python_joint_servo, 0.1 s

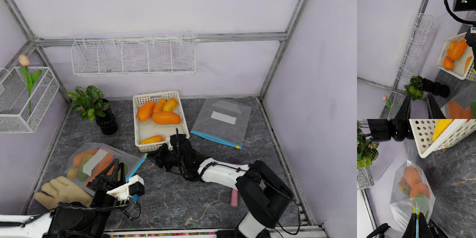R joints 43 93 48 18 -25 85, 285 50 144, 33 86 -40, -24 -33 -91, 7. L joints -90 42 30 23 -79 79, 165 120 313, 98 -20 2, -6 -37 -93, 20. Camera -121 -60 875, 63 -1 -77, -3 -100 -1
right.servo_j([0.747, 1.615, 0.832, 0.314, -0.432, 1.479])
right.gripper.move(0.007)
left.servo_j([-1.567, 0.740, 0.527, 0.407, -1.382, 1.373])
left.gripper.move(0.020)

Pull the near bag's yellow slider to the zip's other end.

right.servo_j([0.784, 1.669, 0.652, 0.653, -0.315, 1.538])
right.gripper.move(0.000)
